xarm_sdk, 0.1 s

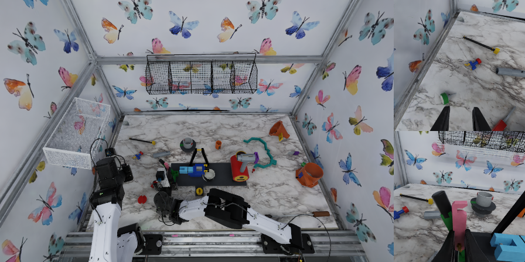R 291 199 92, 100 0 0, 0 -99 10, 15. L 264 385 171, 75 23 -61, 30 -95 1, 29. Camera -114 60 881, 63 0 -77, -1 -100 0
right.set_servo_cartesian([290.9, 198.5, 91.8, 90.7, -84.0, 89.3])
right.set_gripper_position(139)
left.set_servo_cartesian([263.7, 385.4, 170.8, 179.2, -52.1, 18.0])
left.set_gripper_position(267)

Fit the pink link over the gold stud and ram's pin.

right.set_servo_cartesian([291.8, 192.5, 92.7, -88.6, -81.4, -90.4])
right.set_gripper_position(0)
left.set_gripper_position(271)
